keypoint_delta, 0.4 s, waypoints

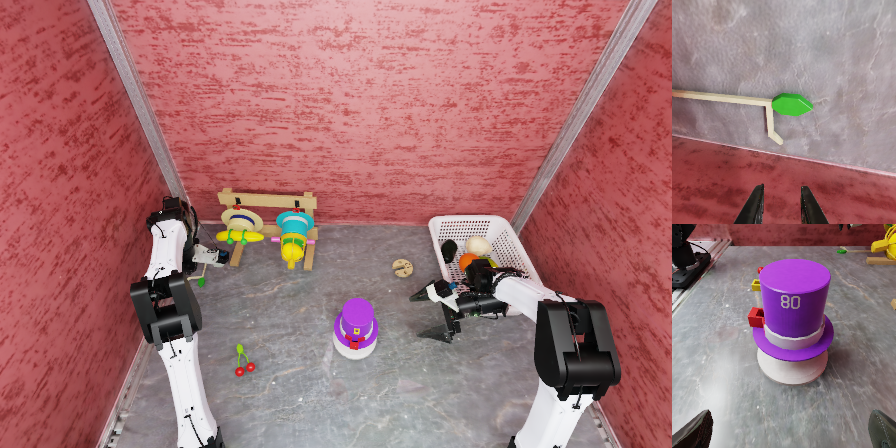R 217 756 416, -93 36 -3, -4 -1 100, 90. L -419 804 588, -21 97 14, 9 16 -98, 19. Camera 888, 1 72 69, 100 -2 0

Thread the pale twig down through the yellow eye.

R500501501500499495500500504 L498507496504500497504504489
